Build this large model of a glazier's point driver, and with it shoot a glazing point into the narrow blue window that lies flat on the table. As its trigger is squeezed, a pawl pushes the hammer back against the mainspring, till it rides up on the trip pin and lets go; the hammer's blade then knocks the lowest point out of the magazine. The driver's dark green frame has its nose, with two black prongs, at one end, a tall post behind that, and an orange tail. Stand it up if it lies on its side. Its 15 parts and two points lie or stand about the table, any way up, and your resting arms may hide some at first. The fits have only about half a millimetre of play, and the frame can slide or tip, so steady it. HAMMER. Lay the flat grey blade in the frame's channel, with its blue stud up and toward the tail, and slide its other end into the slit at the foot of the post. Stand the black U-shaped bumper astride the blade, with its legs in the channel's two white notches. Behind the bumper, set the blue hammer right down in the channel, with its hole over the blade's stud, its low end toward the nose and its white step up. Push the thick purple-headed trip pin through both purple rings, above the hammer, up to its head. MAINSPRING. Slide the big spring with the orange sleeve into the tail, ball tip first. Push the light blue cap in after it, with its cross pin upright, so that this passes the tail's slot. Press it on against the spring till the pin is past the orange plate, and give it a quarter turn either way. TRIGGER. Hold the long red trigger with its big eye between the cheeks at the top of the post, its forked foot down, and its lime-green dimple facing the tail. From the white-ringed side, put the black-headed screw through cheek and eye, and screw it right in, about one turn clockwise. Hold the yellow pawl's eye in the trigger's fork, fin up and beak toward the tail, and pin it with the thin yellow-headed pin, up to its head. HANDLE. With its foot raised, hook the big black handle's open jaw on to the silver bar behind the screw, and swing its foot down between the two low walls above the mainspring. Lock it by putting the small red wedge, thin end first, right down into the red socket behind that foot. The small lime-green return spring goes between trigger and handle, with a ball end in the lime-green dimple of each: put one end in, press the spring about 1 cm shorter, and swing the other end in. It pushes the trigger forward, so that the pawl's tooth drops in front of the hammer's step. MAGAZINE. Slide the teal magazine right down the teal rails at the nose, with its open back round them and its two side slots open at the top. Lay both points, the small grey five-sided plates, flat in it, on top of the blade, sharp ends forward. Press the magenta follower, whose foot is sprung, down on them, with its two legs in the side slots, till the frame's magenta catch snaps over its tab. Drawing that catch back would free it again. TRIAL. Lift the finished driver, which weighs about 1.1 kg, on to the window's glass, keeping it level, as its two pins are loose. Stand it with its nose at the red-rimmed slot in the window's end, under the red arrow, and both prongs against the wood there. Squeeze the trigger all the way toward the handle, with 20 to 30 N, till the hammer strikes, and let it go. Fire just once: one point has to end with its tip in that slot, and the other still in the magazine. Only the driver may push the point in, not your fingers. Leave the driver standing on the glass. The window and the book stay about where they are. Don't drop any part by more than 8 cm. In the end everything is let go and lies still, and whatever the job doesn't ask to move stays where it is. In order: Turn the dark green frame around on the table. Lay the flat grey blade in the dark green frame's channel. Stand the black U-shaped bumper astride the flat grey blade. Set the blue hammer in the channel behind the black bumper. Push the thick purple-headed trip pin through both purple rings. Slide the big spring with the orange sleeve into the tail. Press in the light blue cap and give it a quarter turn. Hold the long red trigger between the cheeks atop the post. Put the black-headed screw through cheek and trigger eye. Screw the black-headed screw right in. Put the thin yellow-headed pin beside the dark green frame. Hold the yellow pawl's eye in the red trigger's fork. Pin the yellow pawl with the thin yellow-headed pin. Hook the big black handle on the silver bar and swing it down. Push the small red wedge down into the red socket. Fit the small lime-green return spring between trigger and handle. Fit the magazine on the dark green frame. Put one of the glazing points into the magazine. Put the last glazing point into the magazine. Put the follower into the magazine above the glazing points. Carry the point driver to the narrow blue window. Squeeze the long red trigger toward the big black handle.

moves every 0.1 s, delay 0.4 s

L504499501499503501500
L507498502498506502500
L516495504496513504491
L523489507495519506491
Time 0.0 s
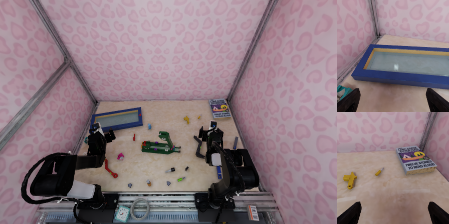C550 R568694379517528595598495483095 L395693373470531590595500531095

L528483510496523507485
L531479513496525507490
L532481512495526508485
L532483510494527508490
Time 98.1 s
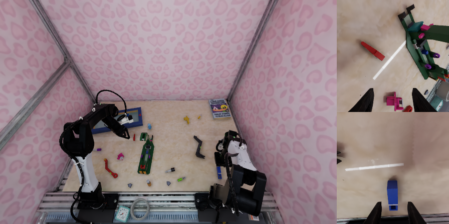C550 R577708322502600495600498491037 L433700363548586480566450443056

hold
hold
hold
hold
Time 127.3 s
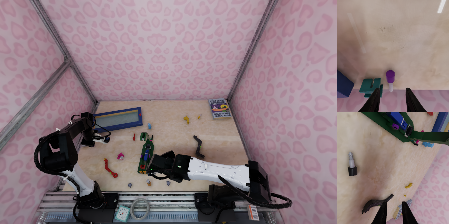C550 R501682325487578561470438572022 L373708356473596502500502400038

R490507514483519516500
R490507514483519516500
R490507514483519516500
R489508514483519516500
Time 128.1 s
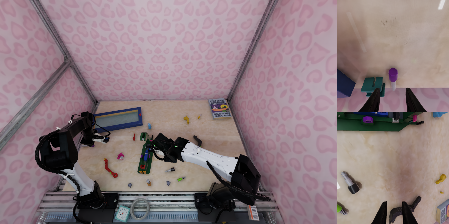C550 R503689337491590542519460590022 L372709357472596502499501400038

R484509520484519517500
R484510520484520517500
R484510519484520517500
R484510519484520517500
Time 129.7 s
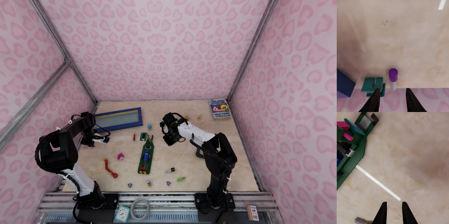C550 R502703357476596514579511560022 L372709357472596502499501400038

R489496502497500506500
R490496501497500506500
R490497501497499505500
R491497501497499505500
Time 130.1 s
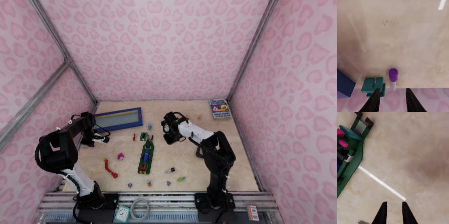C550 R501704358474596512582515556022 L372709357472596502499501400038

R492498501498499504500
R496499499498499503500
R498500499
hold
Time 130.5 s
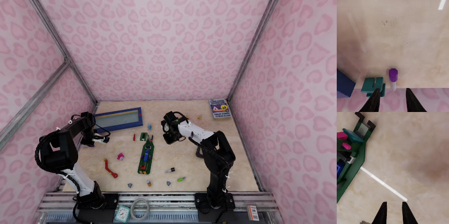C550 R500703359472595511581517556022 L372709357472596502499501400038

hold
hold
hold
L498506500
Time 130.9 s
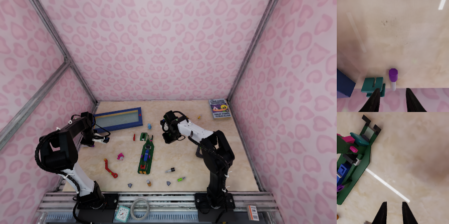C550 R498703359469595509580521556022 L372709357472596502499501400038

L496513500499500501500
L496512500
L496514498
L496514496
L496515495
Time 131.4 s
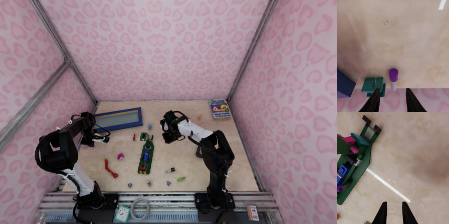C550 R498703359469595509580521556022 L371709358471596502499502400038

L498514493
L498513493
L498512493
L497514493
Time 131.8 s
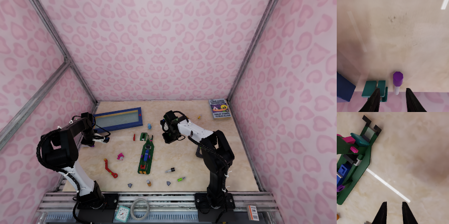C550 R498703359469595509580521556022 L370713359471596503500503400038

L498515492
L499514493
L500511493
L500508493
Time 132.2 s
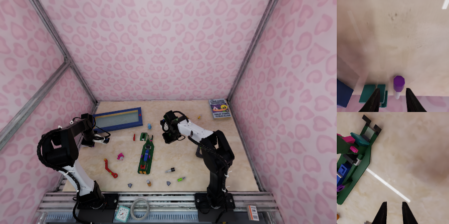C550 R498703359469595509580521556022 L369715359471596503500503400038

L501506492
L501506491
L501506491497500501500
L501506491497500501500
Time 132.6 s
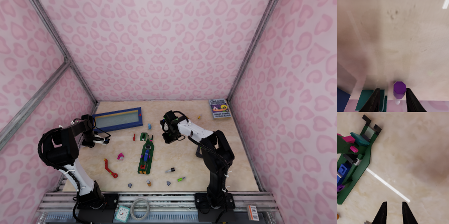C550 R498703359469595509580521556022 L368717360471596503500503400038

L501504492
L500502496
hold
hold
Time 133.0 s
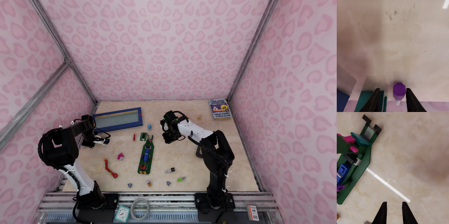C550 R498703359469595509580521556022 L368718358471596502500502400038

hold
hold
hold
L501500500500500499463
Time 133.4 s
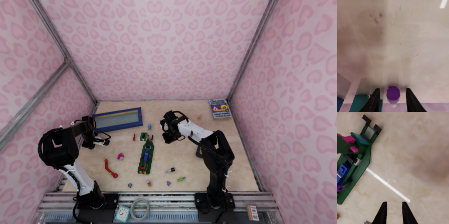C550 R498703359469595509580521556022 L368718357470595501500501400038

L501500500500500499463
L501500500500500499486
L501500500500500499487
L501500500500500499487
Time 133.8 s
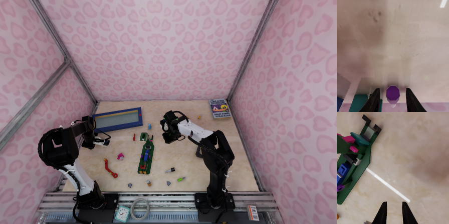C550 R498703359469595509580521556022 L368718357470595500500500400015

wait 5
R498499500502499502500 L501493501
R497499500504497504500 L501486501
R493498501509493508500 L506473500502501500490
R490497500513489511500 L512462500504502500490
R487491500515488514509 L523456497508502501490
R483483504517488516509 L531457496512503501490
R482481506517489517505 L537465492512503500490
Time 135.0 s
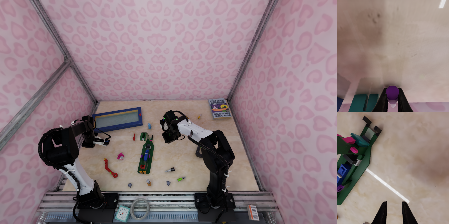C550 R498704359468594511579520558022 L369718356471596499500499400015

R483483505516489516505 L539473486511501499490
R484484504515489515505 L538476487511500499490
R484484504515489515500 L538475488512500500490
R486483504513491513500 L528480492510499500490
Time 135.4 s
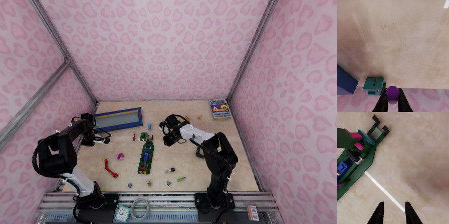C550 R496705359459590517571520568030 L377706355471595510495509401015

R486482503513491514505 L527480492511498500490
R486482503514490514505 L528480490511498500490
R486482501514489515500 L534477488512499500490
R487482501512491513500 L526479491511498500490
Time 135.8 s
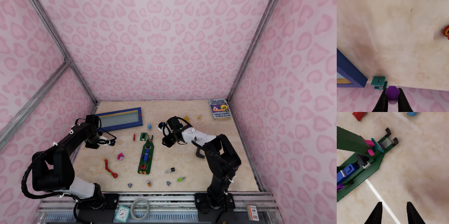C550 R494705359451584521564519575035 L388700351472594519491517402015

R487481501513491514500 L523479491511497500490
R486480501514490514500 L525480490511497501490
R486481501515489515500 L530477488512498501490
R487480501513491513500 L523480491511497501490
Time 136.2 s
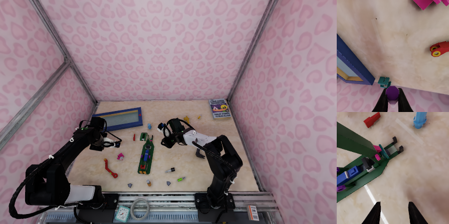C550 R492705360442577524556517581039 L400693348475592530487528405015

R487480501513491514500 L521480491511495500490
R487481500514490514500 L523479490512495501490
R487482499515489515500 L529476489514496500490
R489483499512490512500 L521477492513496500490
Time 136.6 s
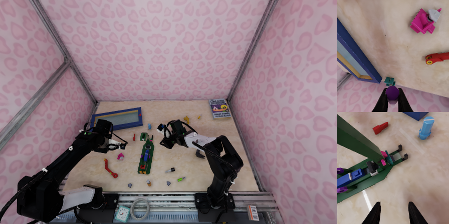C550 R489704360434570526549514586039 L411688345478589539483536408015

R488484499512490513500 L518475494514494499490
R488485499513490513500 L522472495515494499490
R488489497513489513500 L530467494517496499490
R490492496510490511500 L523468499516495498490
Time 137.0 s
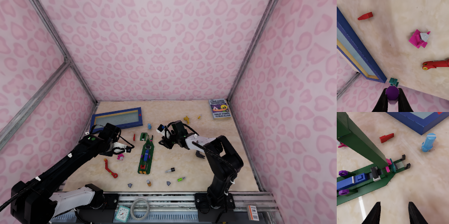C550 R487702361426562528542509590039 L421684340479586547480543412015

R490491496511490511500 L521468499516494497490
R490490496512489512500 L522469498516493498490
R489491495513488513500 L530467495517495498490
R491492495511490511500 L522472499515495498490
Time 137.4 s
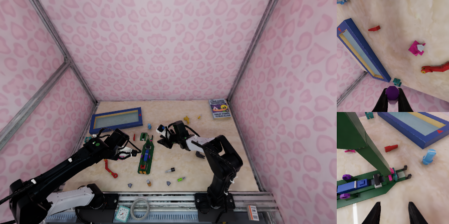C550 R485700361420553528536504593039 L429680337480583553477549416015

R491490495512490512500 L522481501515494496490
R490488495514489513500 L526490503514494495490
R490489495514488513500 L532493503514496494490
R491489494513488513500 L536500506512496492490
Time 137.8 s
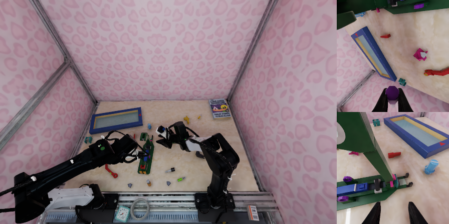C550 R482700362414544526528498596039 L441673333482577562476557422015

R492488493514488513500 L537503509512495489490
R492486492514488513500 L540508511512496488490
R493488492512490511500 L533504510511496489490
R495488492510491509500 L533507510511497489490
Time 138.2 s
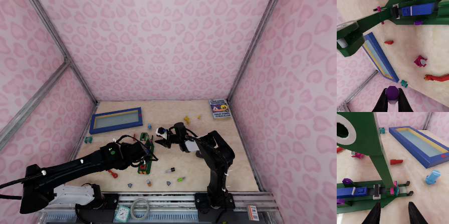C550 R480700362409535523522491597039 L447676332481574565475560424015

R496488493509492508500 L534511509510497489490
R497489493509492508500 L539517509510498489490
R497491494507494507500 L531513508509497490490
R498491495506495505500 L532512508509497490490
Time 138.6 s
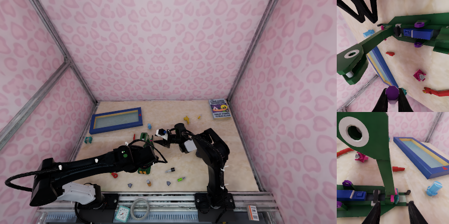C550 R477699362405524518515483598039 L458681333485572567480564426015

R499490495505496504500 L535511508509497489490
R499491495504497504500 L541516508509498489490
R499491496503497504500 L534509507509498489490
R500492496503497503500 L536507508509498488490
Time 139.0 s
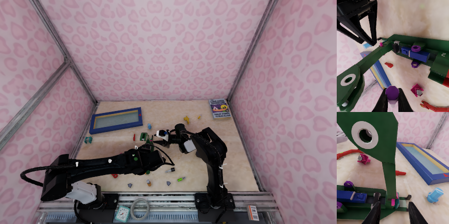C550 R477698362403520516511480597039 L467689333489572569482567427015

R500495496502498502500 L539506509510498487490
R500498497 L538507509509498488490
R501499498 L541508509509498488490
R501501498 L543505509509498486490
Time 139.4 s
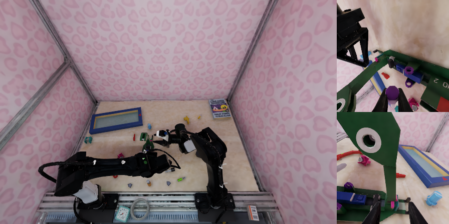C550 R476696361403517514510477597039 L475697333492572569484568428015

R501502498 L542502509510498486490
R501502499 L538501508509498487490
L532497508509498488490
L529495508508497489490
